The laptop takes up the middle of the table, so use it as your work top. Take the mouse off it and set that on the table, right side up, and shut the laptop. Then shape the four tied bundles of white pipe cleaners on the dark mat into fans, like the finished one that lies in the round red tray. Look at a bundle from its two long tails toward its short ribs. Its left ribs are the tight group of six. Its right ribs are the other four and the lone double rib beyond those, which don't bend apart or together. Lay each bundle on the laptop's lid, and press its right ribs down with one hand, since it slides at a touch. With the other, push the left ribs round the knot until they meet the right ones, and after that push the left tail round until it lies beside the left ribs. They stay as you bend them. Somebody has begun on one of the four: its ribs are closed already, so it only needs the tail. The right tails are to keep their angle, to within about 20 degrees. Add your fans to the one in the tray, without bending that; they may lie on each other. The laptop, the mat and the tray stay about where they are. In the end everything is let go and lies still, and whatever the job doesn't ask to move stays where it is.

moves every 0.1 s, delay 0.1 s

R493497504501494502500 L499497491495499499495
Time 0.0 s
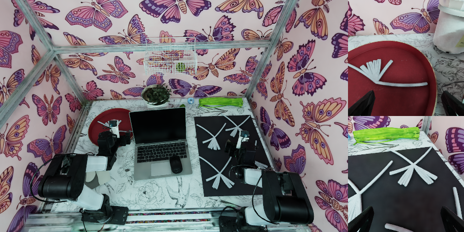C551 R582703367517546587598497482092 L422699383503537593600502496092

R487493507501489504500 L498494482490498499495
R478488513502484506500 L502488470487497499500
R471481518503481506500 L506484464486496498500
R466476522504480507500 L516491461483496498500
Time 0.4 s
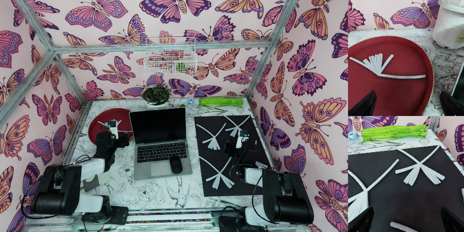C551 R579703368508548588600501491092 L422696377502543590600501497088

R464476521504479507500 L521499461480495498500
R462478520503479507500 L525505463478494498500
R460481518502478507500 L525506465478492498500
R459484518502478507500 L525505468480491498500
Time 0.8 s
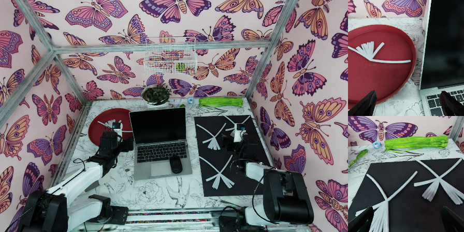C551 R571696374489544589599509508092 L432693367504557582600499495088

R459486517501478507500 L525503470481490499500
R459486517501478507500 L526502473482489499500
R460484517502477507500 L527503476482489500500
R460484517502477507500 L527505477482489500500
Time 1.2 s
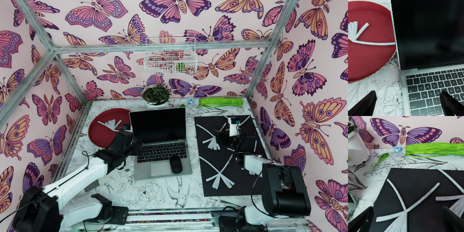C551 R561692380469541586595516527092 L445694358504571570600497498088

R460484516502477507500 L527505478483489500500
R458485515502477507500 L528503479484489500500
R458485514503478507500 L529502480484489500500
R459486514503478507500 L530502481484490500500
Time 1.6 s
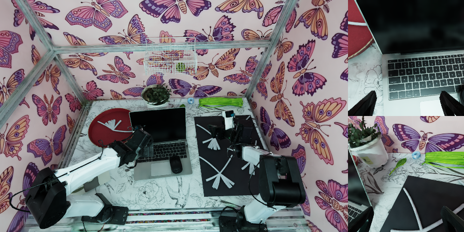C551 R551687386450536579587522545092 L458696352502583556600496503088

R459486514502478507500 L531503482484490500500
R460485514502478508500 L532504481483491500500
R460485514502478508500 L534505480482492500500
R460487512502478508500 L535505480482493500500
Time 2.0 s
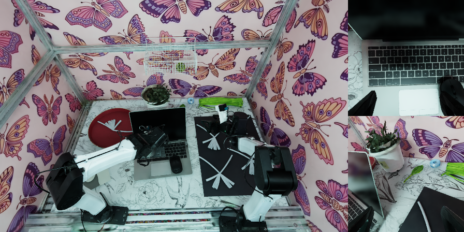C551 R540683392434530569575526561092 L471697349499590543600497509088

R460488512501478508500 L535505479481493500500
R461489511500478508500 L534505479481493500500
R464489509500480508500 L530505480482494500500
R471492505499483506500 L520504482485495501500
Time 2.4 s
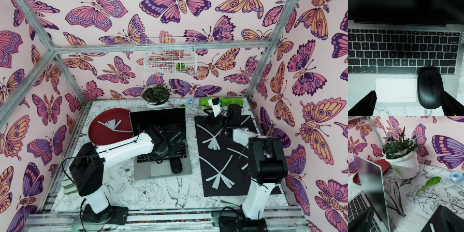C551 R530679398420523555560528575092 L485699346500596528599496514088

R475495502499485506500 L515503483487495502500
R479496502499486505500 L512501484488496502500
R480497502499487505500 L512501486489497502500
R482498502498489504500 L509501487489497502500
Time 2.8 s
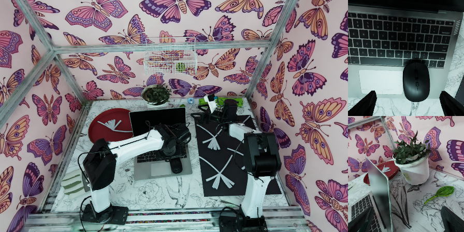C551 R524677401412518545548529583092 L493700344501598518598496517088

R486499500498491503500 L504501488491498503500
R487499499498491503500 L502501489492498503500
R488500499498491504500 L502501489492498503500
R487500500498490504500 L504500490491498503500
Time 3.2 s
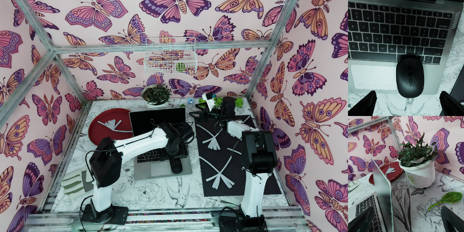C551 R521676402409515539542530586092 L496701343502599512598496519088

R487501500498490504500 L505500490491498502500
R487499500499489504500 L504501489490498503500
R489499499499492503500 L499500489492498503500
R491500498499494502500 L497500491494498503500
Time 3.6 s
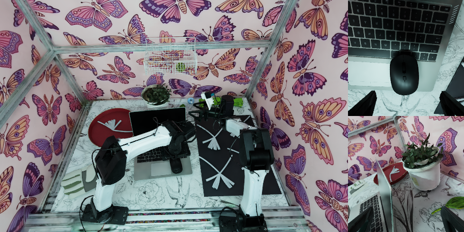C551 R519676403406513532534531588092 L499701342503600506598496520088

R493501497498496501500 L494500491495498504500
R493502498499496501500 L494499493496499504500
R494502498499497501500 L495499494497499503500
R494502499499497501500 L495499494497499503500
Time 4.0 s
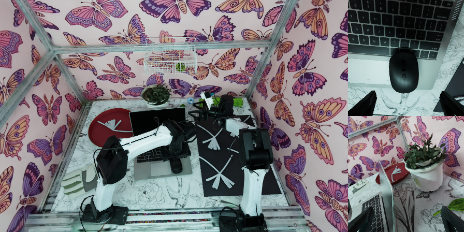C551 R519675402405512530532532589092 L499701341502600504598497521088

R495502499 L495500495498499503500
R496501500 L497500496
L499500498
hold
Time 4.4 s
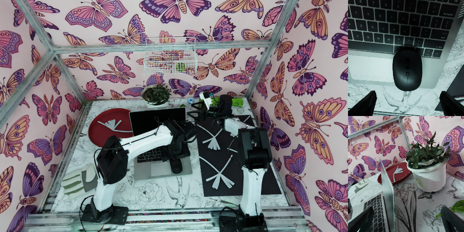C551 R517676402405511528530533590092 L498701340500600501598500522088

hold
hold
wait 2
L501514501500499500500
L501529501500497500500
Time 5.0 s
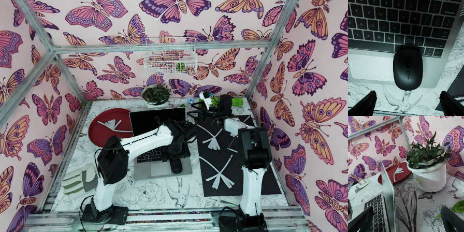C551 R517676402405511527530533590092 L498701340499600501598500522088

L501539500
L500544500
L503534502
L504523503502500498500
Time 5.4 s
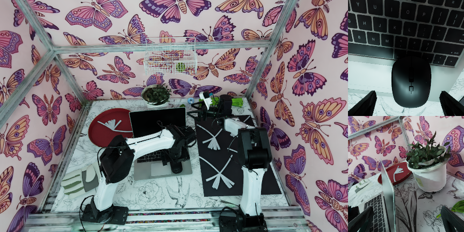C551 R517676402405511527530533590092 L497712339497600500597503524088

L504512503502500497495
L502507501501500498495
L500505500501500499490
L499505499500500500490
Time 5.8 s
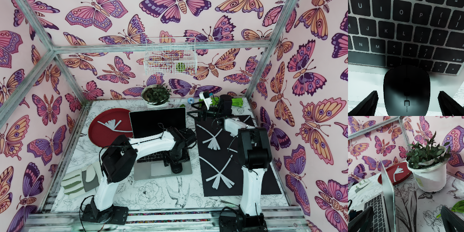C551 R517676402405511527530533590092 L499715340499600501597500524081

L498505499500500500490
L497504498500500500490
L497504498500500500490
L499501499500500500490
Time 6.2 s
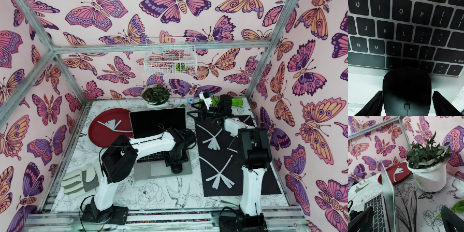C551 R517676402405511527530533590092 L498716340499600501597500524066

L501498501501500499490
L501497501501500499490
L501497501500500500490
L501497501500500500495
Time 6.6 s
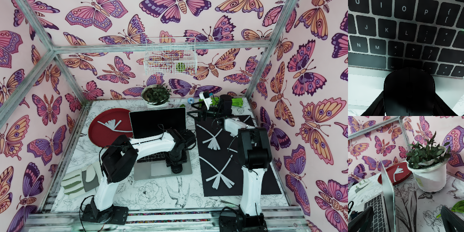C551 R517676402405511528530533590092 L498717339499600501597501524058

L501497501500500499495
L501489501500500499495
L501480501500500500505
L500471501
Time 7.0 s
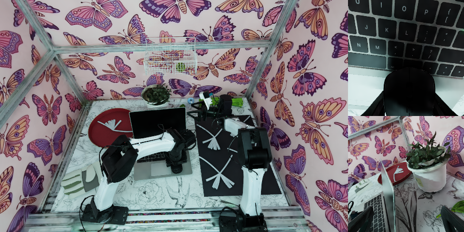C551 R517676402405511528530533590092 L498716339499600501597501524058

L501464501
L498471499
L497479498
L496485498
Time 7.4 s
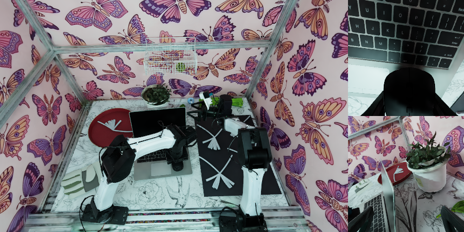C551 R517676402405511528530533590092 L499710340499600501597501524058

L498488499
L500488500
L501488501
L501489501
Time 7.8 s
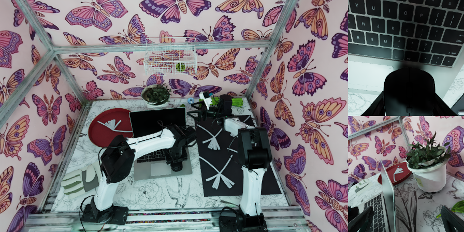C551 R517676402405511528530533590092 L498710339497600500597503524058

L501491501
L500495500
hold
hold
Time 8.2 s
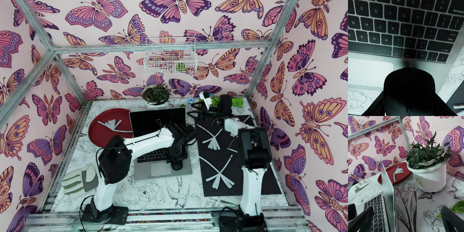C551 R517676402405511528530533590092 L498706340499600501597501524058

L500502500
L500502500
L500502500
L500502500
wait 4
L485502501
L471503501
L458502501
L453498505
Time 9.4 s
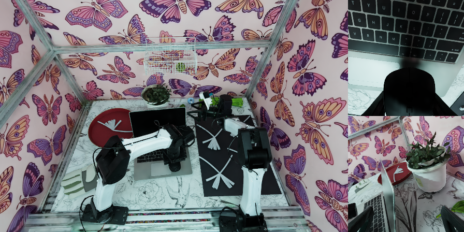C551 R517676402405511528530533590092 L494708338498600500597502524058

L455497507502502498500
L456500506502503498500
L456502504502504499500
L456503504501504499500
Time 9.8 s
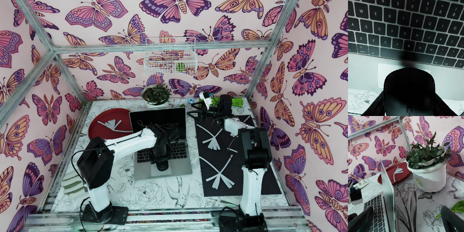C551 R517676402405511528530533590092 L480707339499600500597501526058

L456503505501504499500
L456503505501505500500
L455503503501505500500
L455503502501505500500
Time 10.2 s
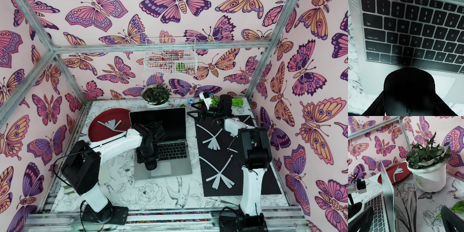C551 R517676402405511528530533590092 L464707340499600501596500526058

L454503502501505500500
L455503502501505500500
L455504502501506501500
L455504501500506501500
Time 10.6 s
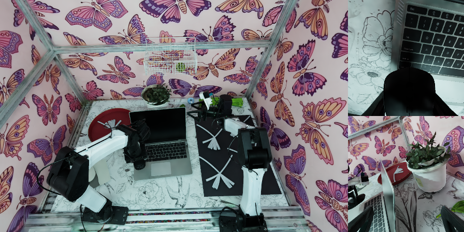C551 R517676402405511528530533590092 L449707341500600502596500527058

L454504501500506501500
L453504501500506501500
L457506500500506501500
L461507500500507501500
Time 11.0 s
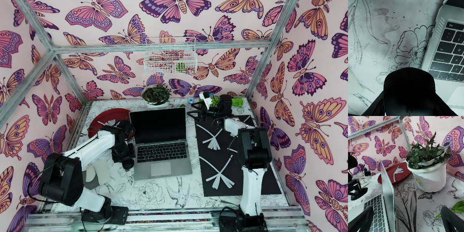C551 R517676402405511528530533590092 L434707341500600502596500527058

L471513499500507501500
L478519499500506501500
L488525500500506500500
L494528502501505500500
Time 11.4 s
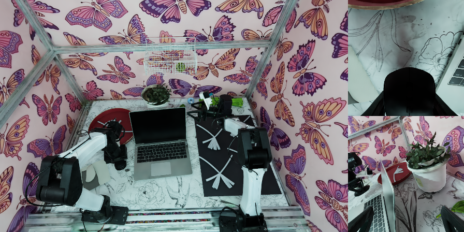C551 R517676402405511528530533590092 L426709341500600501597500525058

L497527503500504500500
L498525502
L498517502500502500526
L498512501500501500526
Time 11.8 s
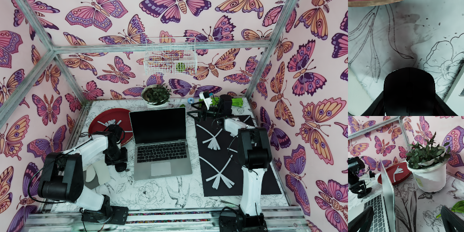C551 R517676402405511528530533590092 L425716341500600502598500522062

L497509500499501500516
L497508498
L497508497
L497508496
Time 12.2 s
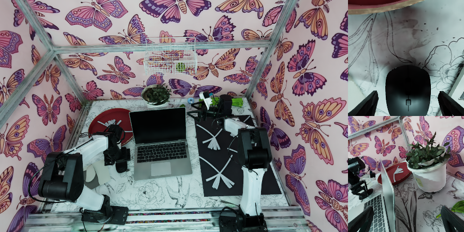C551 R517676402405511528530533590092 L425716342500600504598499522083

L498495496
L498480496
L499464497
L500451501
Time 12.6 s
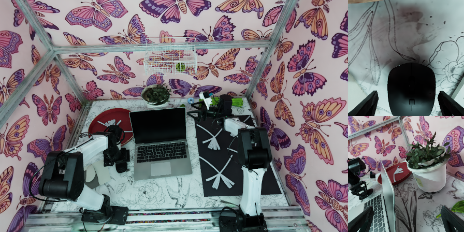C551 R517676402405511528530533590092 L424716341500600500598500521083

L500460501
L500476496
L499490492
L500494494
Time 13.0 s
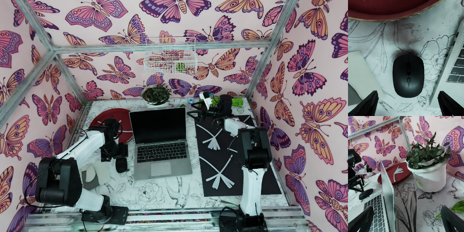C551 R517676402405511528530533590092 L424706342500600502598500521083

L500494498
L500494500
L500494501
L500494502
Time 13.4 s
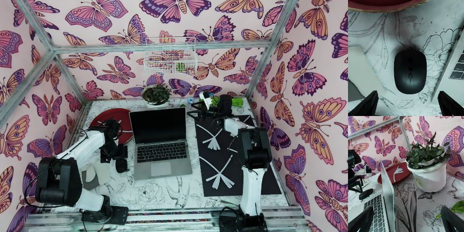C551 R517676402405511528530533590092 L424706341500600500598500521083

L500495503
L500497502
hold
hold
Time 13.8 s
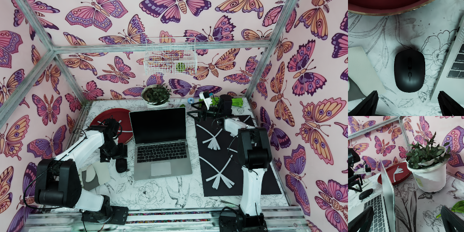C551 R517676402405511528530533590092 L424705341500600501598500521083

hold
L510498498504496499495
L520496496507493498495
L533495493510490497490
L541498489510488497490
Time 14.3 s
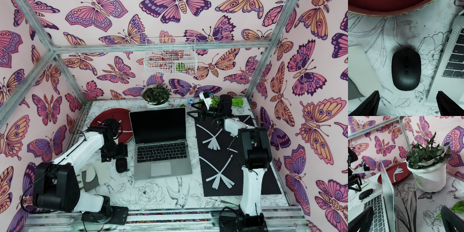C551 R517676402405511528530533590092 L427703341501600507597498523077

L544502488510485496490
L542504490510483496490
L541505491510481497490
L540506493511480497490
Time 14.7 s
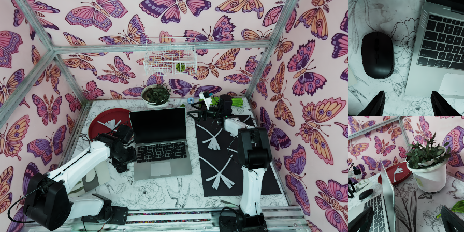C551 R517676402405511528530533590092 L442701336504599516595491529061

L540507494512480497490
L538508495512479497490
L538509496513479496490
L538511497513479496490
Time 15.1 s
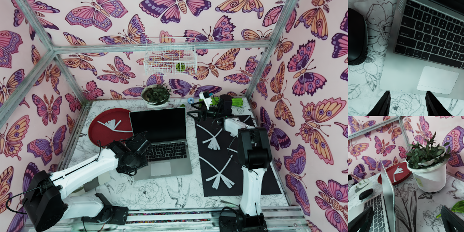C551 R517676402405511528530533590092 L457701332505596527591485538046

L537516497513479497490
R500500499 L537518497513479497490
R495499498 L537518498514479497490
R489499497 L538516499515480496490
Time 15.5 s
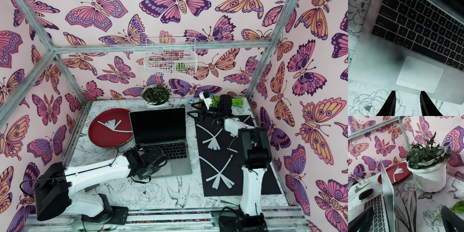C551 R517676402405511528530533590092 L470705328503593537586478547031

R481498495 L534511502516480495490
R475498492 L529506504516481494490
R474497492 L516511507513484495490
R477498492 L507517507509489497491
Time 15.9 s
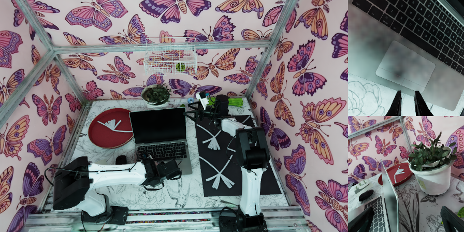C551 R511676401404511527529533590092 L480709327500588548578470556016

R483497494 L501520506506493499493
R487496494 L498521503505496501494
R490495495 L495521501504497502495
R491494495 L495519500503498502500
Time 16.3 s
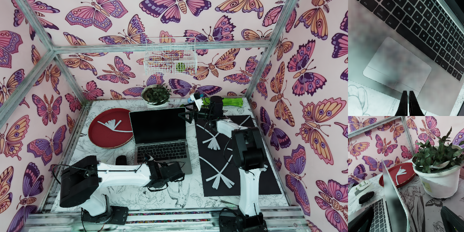C551 R505676400404512527529533590092 L483712328500586552572465559001

R491493494 L495517500503499502500
R491493494 L495517499502499503500
R491493494 L495517499502499504500
R491492494 L494518499502499504500
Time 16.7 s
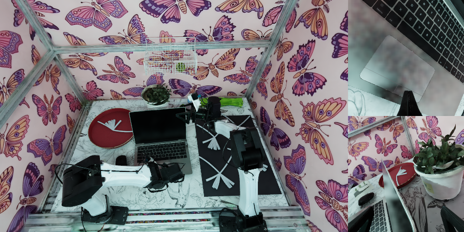C551 R502676399405512527530534589092 L483715329500585552572463559000

R494493494 L493515499502499504500
R497493495 L493513498502499504500
R499493496 L493511498502499504500
R500492496 L492511498502499504500
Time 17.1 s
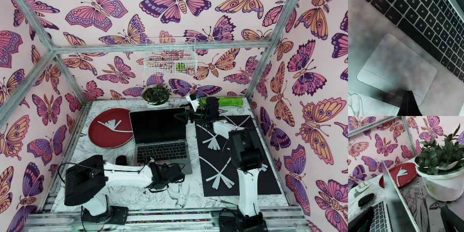C551 R500677399405512527530534589092 L483716329500585552572463560000

R500492496 L492511498502499504500
R500492495 L492511498502500504500
R500492496 L493509498501500504500
R499490497 L494507498
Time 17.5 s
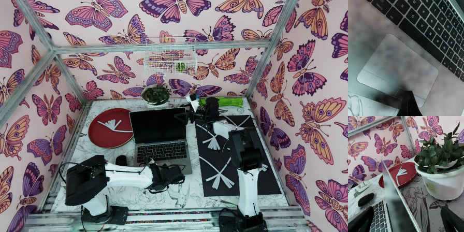C551 R500677399405513527530534589092 L483717329500584554572463559000

R499490498 L495507499
R499493499 L495507498
R500498499 L496507498
R500502500 L496507498
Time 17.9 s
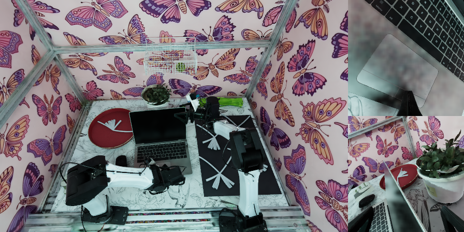C551 R500674398405511528530532590092 L483717329499583556572462558000

R500503500 L496507498
R500503500 L496507497
R500503500 L496507497
R500503500 L496507497
R500502500 L496507498
R500502500 L496507498
R500502500 L496507498
R500502500 L496507497
R501500494497500501500 L496507497
R502497488494500501500 L496507498
R502493482498500500500 L496507498
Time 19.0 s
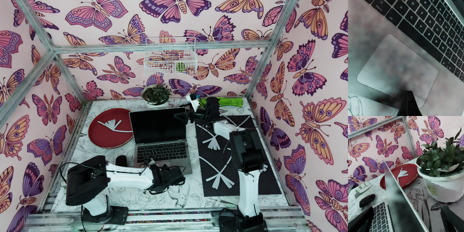C551 R500675397405512527530535589092 L483717329499583556572462558000

R502485481505499500500 L496507498
R501483480510499499500 L496507497
R501486481513499498500 L496507498
R502491476517499497500 L496507497
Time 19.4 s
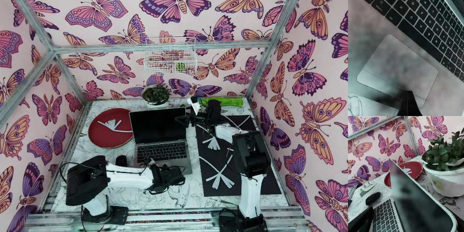C551 R501674391405513527530535589092 L483717329499583556572462558000

R502492470520498496500 L496507497
R501492464522496495500 L496507497
R499491461523494495500 L496507498497500501500
R497494461521494491500 L496507498497500501500
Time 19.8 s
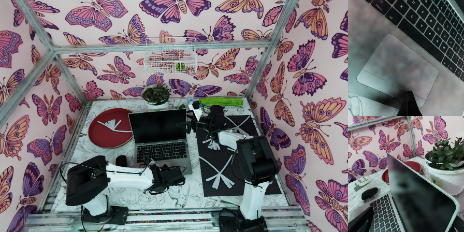C551 R504673383406513532534521592092 L483717329499583556572462558000

R496499460518494487500 L496507498497500501500
R495501461512495485500 L495508498497500502500
R493504461505496485500 L495508497496500502500
R492510460499496485500 L495508498496499501500
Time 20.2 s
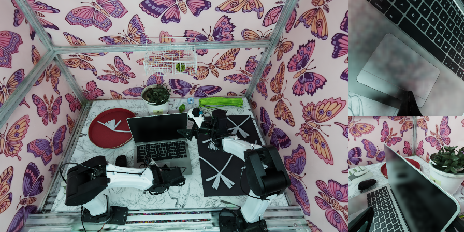C551 R505671374408519535536502593092 L483717329499582557573462557000

R491516459495496485500 L495509498496499501500
R491521456493495485500 L495509498496499501500
R491524454491495485500 L495509498496499501500
R491528453489495485500 L495509498496499501500
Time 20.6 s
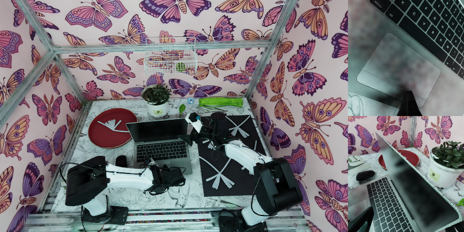C551 R505671366414531540540494591092 L483717328499582557573462557000

R491531453487495485500 L495509498496499501500
R491531455486495487500 L495509498496499501500
R491532457486494488500 L495508498496499501500
R490530460486493490500 L494503498496499501500
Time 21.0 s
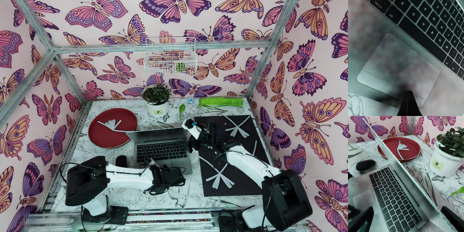C551 R506675359421543543544492590092 L483717329499582557573462557000

R490527462487493492500 L495498498496499501500
R490525464488493494500 L497487488496502501500
R491524464488492494500 L498478478496506501500
R491523466488492495500 L494471470494510500500
